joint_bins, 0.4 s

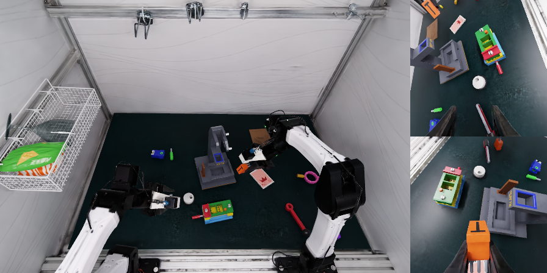R joints 13 108 91 -73 -42 -103, 321 -116 159, -15 66 -74, 92 37 14, 22. L joints -9 51 40 -49 39 88, 194 170 161, 29 -68 -67, -87 11 -48, 48. Camera -121 56 877, 64 -1 -77, -1 -100 1

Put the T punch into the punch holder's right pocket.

155 113 109 139 116 141 25 104 127 132 140 119 141 156
